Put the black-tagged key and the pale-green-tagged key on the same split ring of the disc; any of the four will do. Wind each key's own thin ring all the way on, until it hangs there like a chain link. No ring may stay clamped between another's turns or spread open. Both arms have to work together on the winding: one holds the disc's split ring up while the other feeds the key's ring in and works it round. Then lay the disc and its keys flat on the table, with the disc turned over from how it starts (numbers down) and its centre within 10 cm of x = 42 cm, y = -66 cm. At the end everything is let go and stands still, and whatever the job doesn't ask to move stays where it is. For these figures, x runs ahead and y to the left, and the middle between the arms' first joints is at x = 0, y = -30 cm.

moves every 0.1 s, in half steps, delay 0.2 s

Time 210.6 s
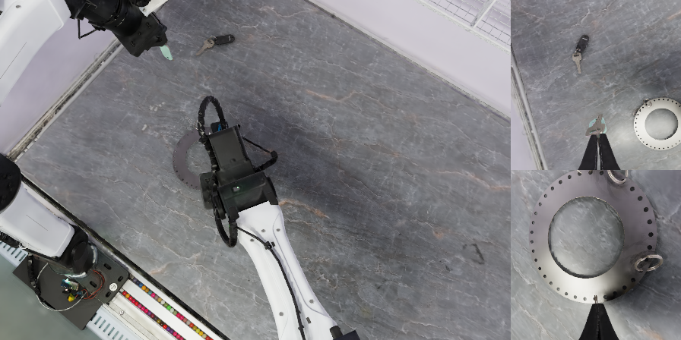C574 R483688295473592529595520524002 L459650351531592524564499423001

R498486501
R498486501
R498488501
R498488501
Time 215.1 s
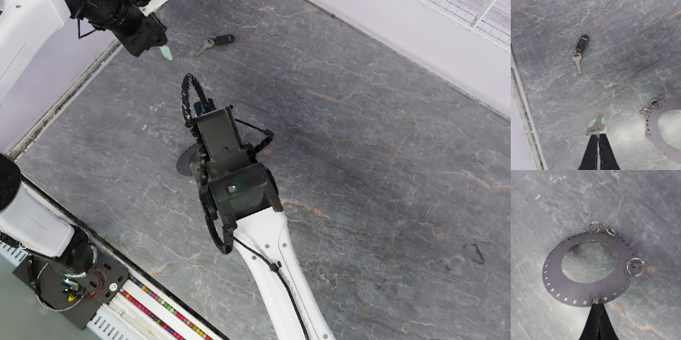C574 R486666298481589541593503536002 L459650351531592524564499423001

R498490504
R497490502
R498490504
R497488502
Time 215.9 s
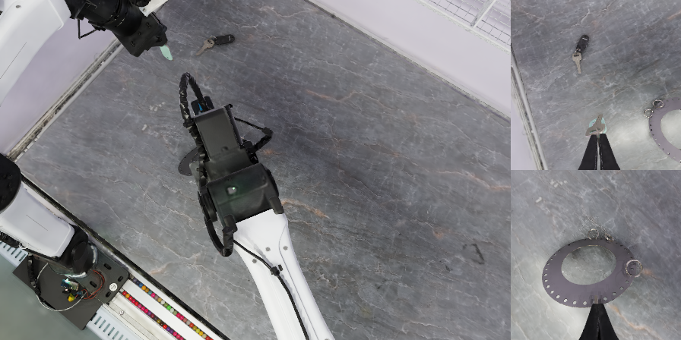C574 R486665299482588543593500538002 L459650351531592524564499423001

hold
hold
hold
R500504500
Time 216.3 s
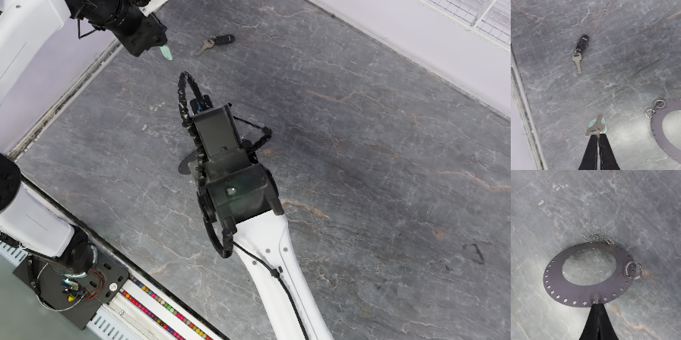C574 R485663299482588544593500538002 L459650351531592524564499423001

R500504500
R501498504504500502499
R500490507511500505499
R501484509515498507499
R504480509518498507499
R502480513519498509499
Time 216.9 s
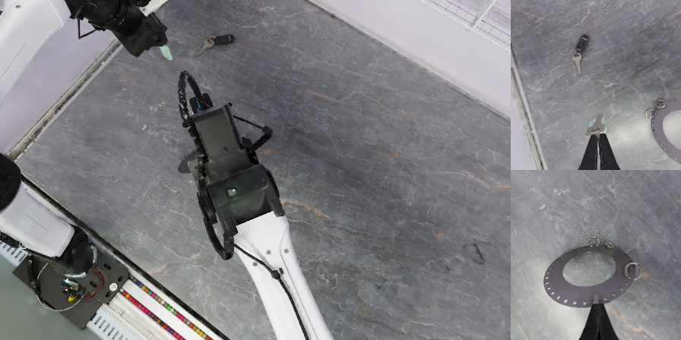C574 R485662300481587546593500538002 L459650351531592524564499423001

R502482516519496509499
R500486517519496509499
R500486517520496510499
R503484518520496510499
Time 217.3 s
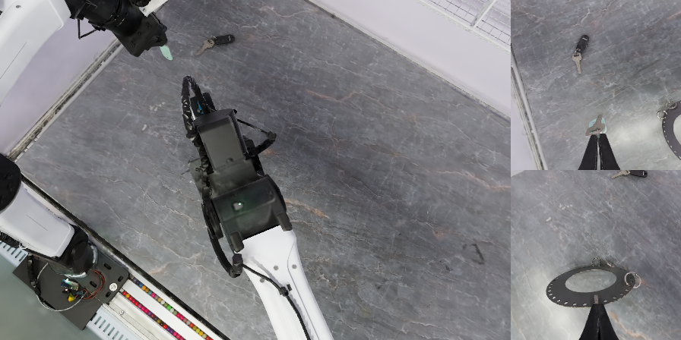C574 R485658301478581554592500539002 L459650351531592524564499423001

R504480519521496512499
R503476520521496512499
R503474520521496512499
R514478512528496514499
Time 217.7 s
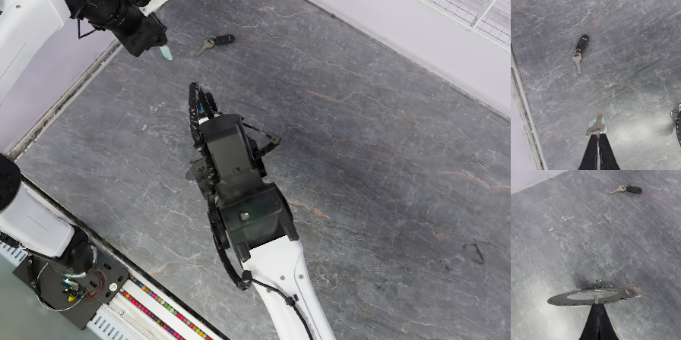C574 R485656302475577559592499539002 L459650351531592524564499423001

R528484504532494516499
R540486498536496518499
R542474506543496521499
R537468510545494521499
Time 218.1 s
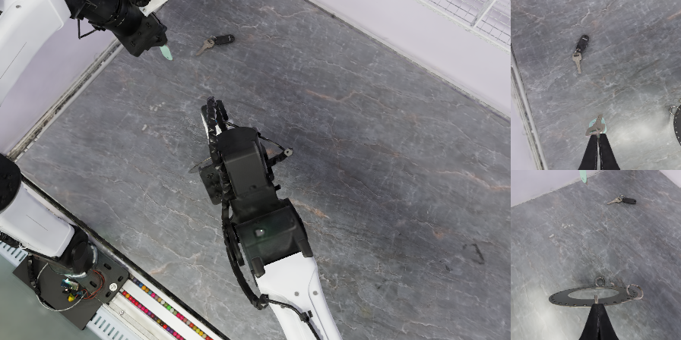C574 R489655301471569566592500540002 L459650351531592524564499423001

R533466508548492522499
R532464506548492522499
R532462504548492522499
R532460504548492522499
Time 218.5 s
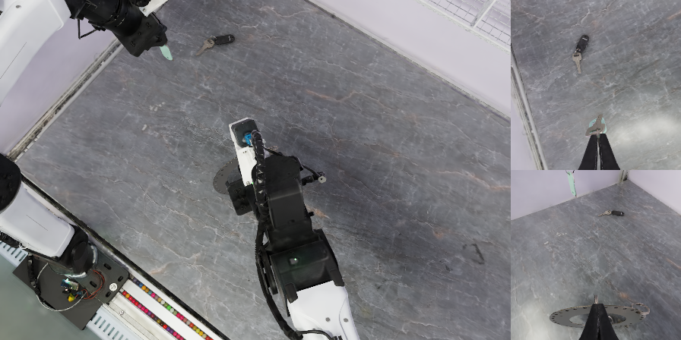C574 R497655299467556576592501539002 L459650351531592524564499423001

R531460502550492521499
R527464500550490508499
R525466497551488495499
R522466496553488484499
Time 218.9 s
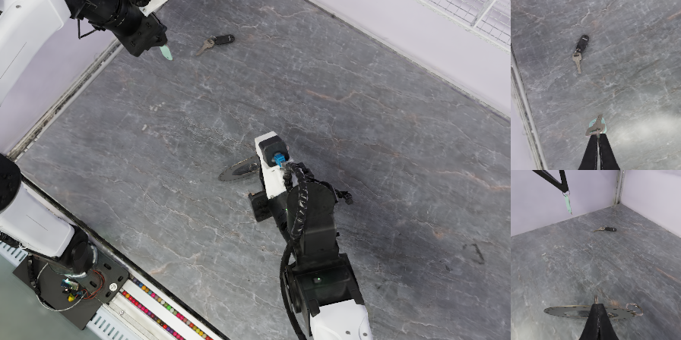C574 R504655298463539584592501540002 L459650351531592524564499423001

R522468493553488478499
R524472492554488475499
R523478491553488474499
R515484494540490480499
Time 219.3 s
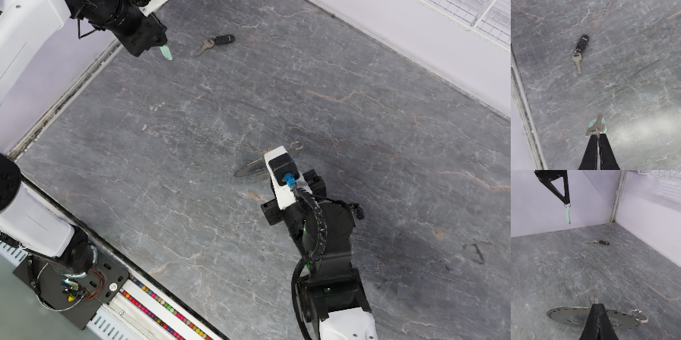C574 R508654298462527588590490542002 L459650351531592524564499423001

R512494493536492481499
R512506493531492482499
R516520491527492483499
R519526491527492480499
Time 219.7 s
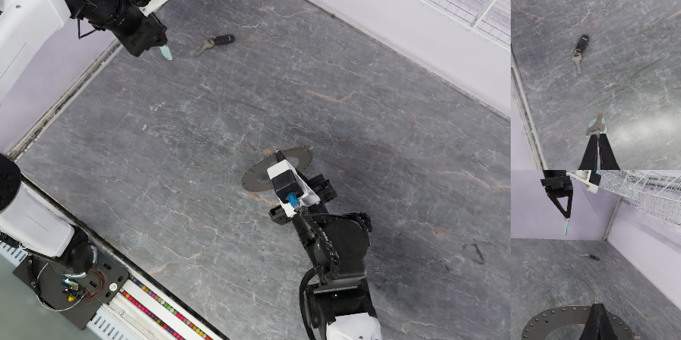C574 R511648297460511591586470541002 L459650351531592524564499423001

R517522490529492479499
R512518489529492482499
R507518490528494474499
R506518488527498466499
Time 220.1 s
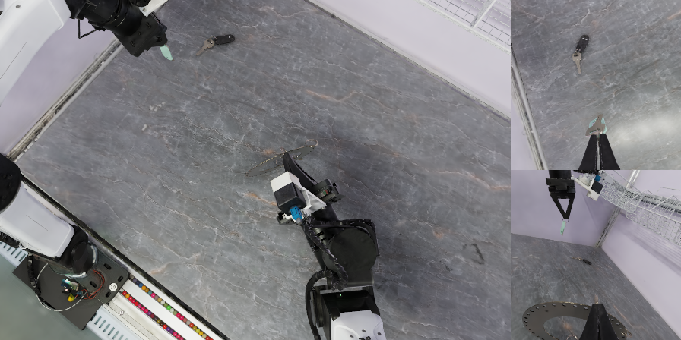C574 R514649296459503591582457538002 L459650351531592524564499423001

R505518489528500460499
R504522492527500456499
R505524494527502453499
R504530495526502451499
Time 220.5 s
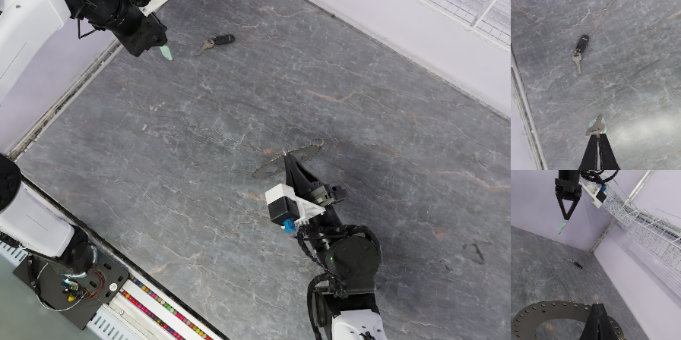C574 R514648296458497591574440532002 L459650351531592524564499423001

R505530494526502451499
R505532494525504452499
R504532492525504452499
R504532492525504452499
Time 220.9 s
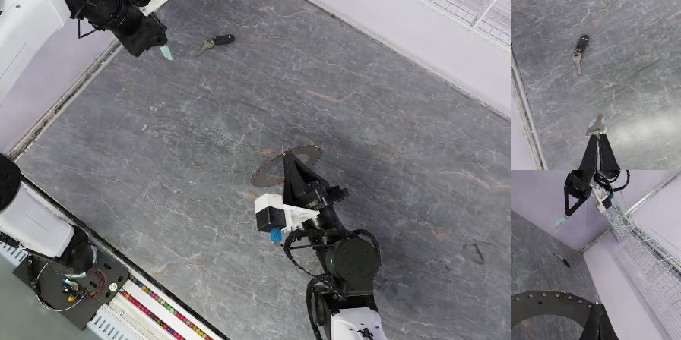C574 R514648296458494590558422522002 L459650351531592524564499423001

R505532494526504451499
R505532494526504451499
R505532494526504451499
R505530494525504452499
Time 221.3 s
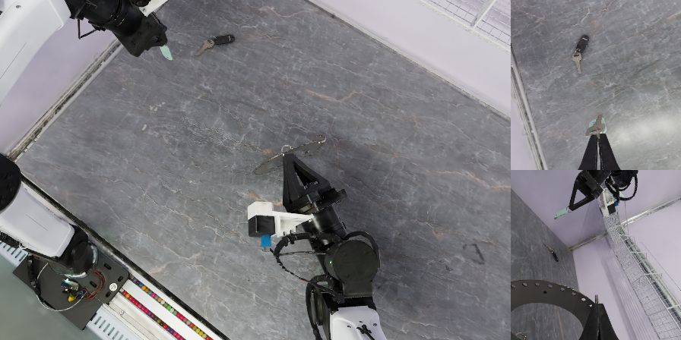C574 R514648296458491590539408510002 L459650351531592524564499423001

R505528494518502464499
R504528492511500477499
R505530494505500489499
R505532494
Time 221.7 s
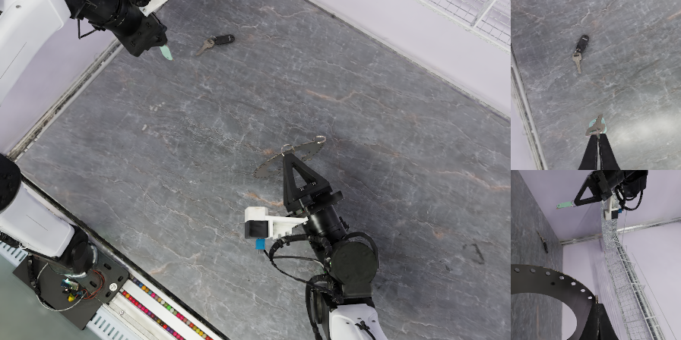C574 R514648296457489590520402498002 L459650351531592524564499423001

R505532494
R505534494
R505530494
R502516496
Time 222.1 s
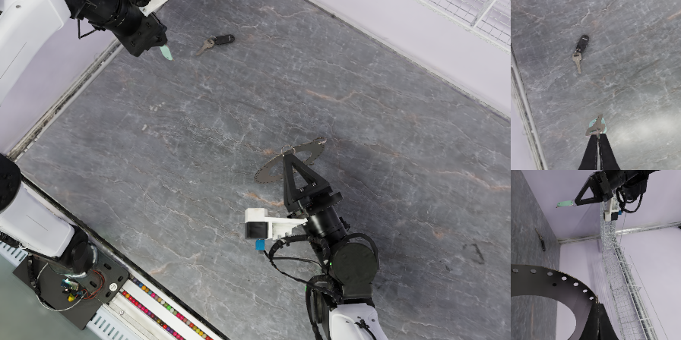C574 R514648296457488589517402495002 L459650351531592524564499423001

hold
R499496498
hold
hold
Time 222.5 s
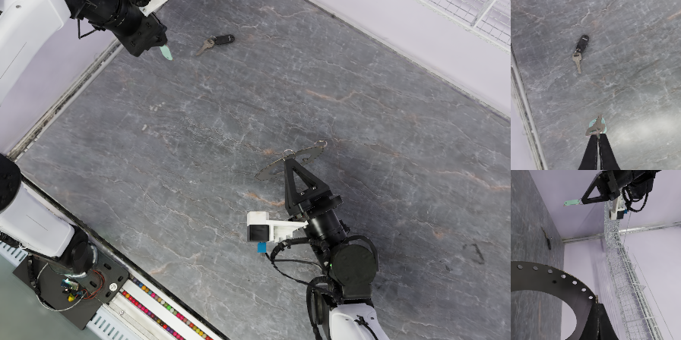C574 R515652295457490589516401496002 L459650351531592524564499423001

hold
hold
hold
hold
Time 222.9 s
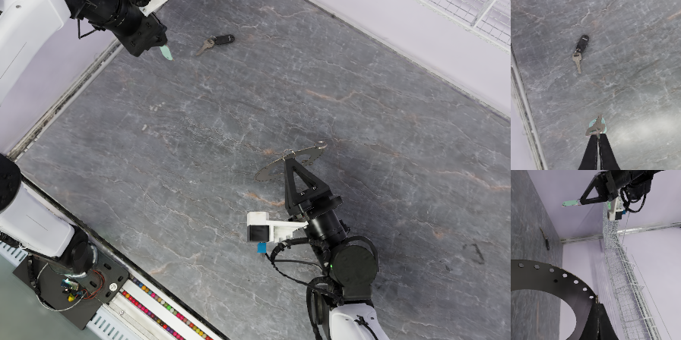C574 R515651295457489589516401496002 L459650351531592524564499423001

hold
hold
hold
hold
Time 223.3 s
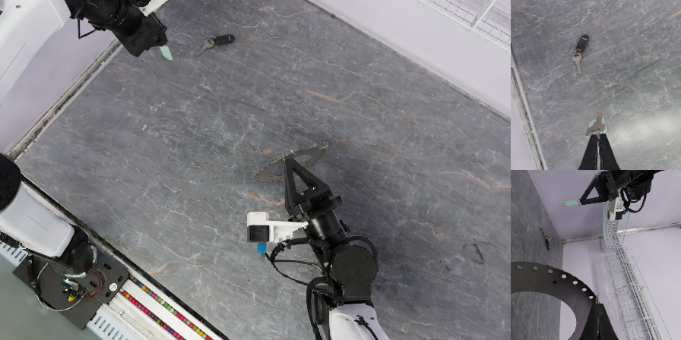C574 R515651295457489589516401496002 L459650351531592524564499423001

hold
hold
hold
hold
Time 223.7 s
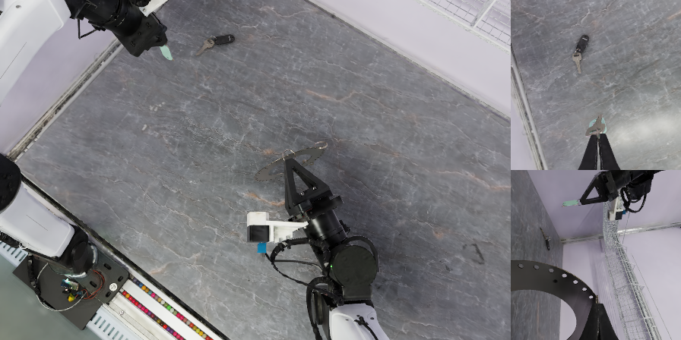C574 R515651295457489589516401496002 L459650351531592524564499423001

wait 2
L524498482498504504499
L546498464495508506499
L564496448494510509499
L569494442493510510499
L563490447494506512499
L558490450495504514499
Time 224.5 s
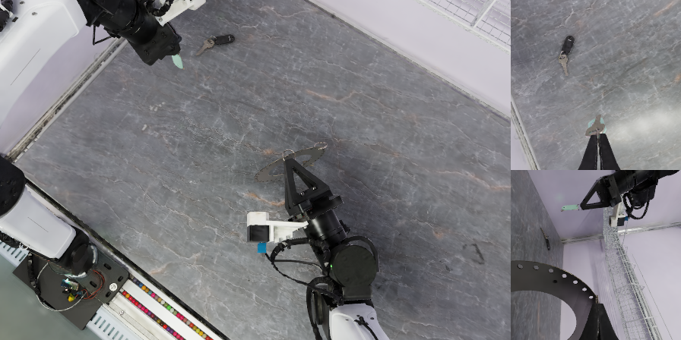C574 R515651295457489589517401496002 L466651345530593520559498419001

L558494450495504514499
L558502447492504516499
L558508447489504515499
L557508449490504517499
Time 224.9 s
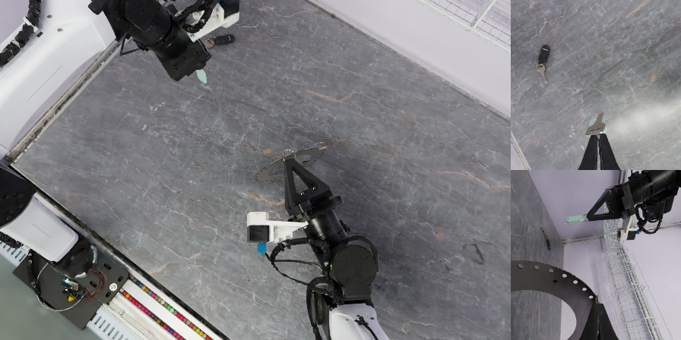C574 R515652295457489589517401496002 L478648336528594517553500415001

L555508447490502517499
L555508447490504517499
L555508447490504517499
L553508447490504517499
